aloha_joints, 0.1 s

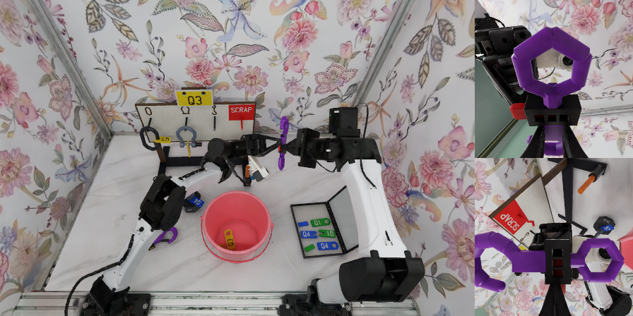R joints 0 82 93 -56 -40 98, 356 -199 348, 54 64 -55, -77 12 -62, 0. L joints -39 148 121 70 53 90, 398 -185 327, -15 -90 40, 54 -42 -73, 20. Camera -130 -55 880, 64 0 -77, 0 -100 1
[-0.677, 2.590, 2.114, 1.221, 0.924, 1.572, 0.21, -0.008, 1.440, 1.623, -0.981, -0.698, 1.719, 0.00]

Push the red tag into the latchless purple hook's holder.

[-0.684, 2.555, 2.113, 1.285, 0.924, 1.565, 0.00, -0.012, 1.476, 1.599, -0.985, -0.635, 1.710, 0.00]
